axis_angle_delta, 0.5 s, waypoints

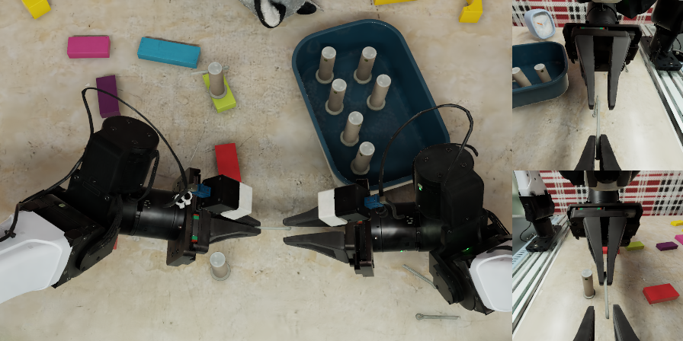R 209 -43 105, 2 98 -21, 100 -2 0, 15. L 213 12 106, -2 -91 -42, -100 3 0, 3. Camera -2 0 853, 36 0 -93, 0 -100 0

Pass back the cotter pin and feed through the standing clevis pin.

right position: 0.2 0.0 0.1; rotation: 0.88 -0.37 0.30 0.3; gripper: 0.0
left position: 0.0 0.0 -0.1; rotation: 0.68 0.59 0.44 0.3; gripper: 0.0
